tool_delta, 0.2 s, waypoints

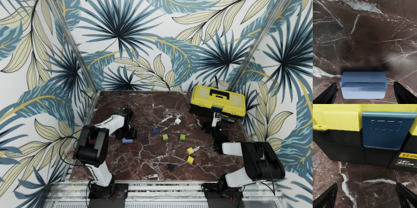R 373 806 497, 10 42 90, 99 3 -12, 93. L -181 861 399, 0 100 -2, 100 1 5, 88. Camera 885, 1 78 63, 100 -1 0

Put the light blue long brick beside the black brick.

R500500500 L499500505500501500499
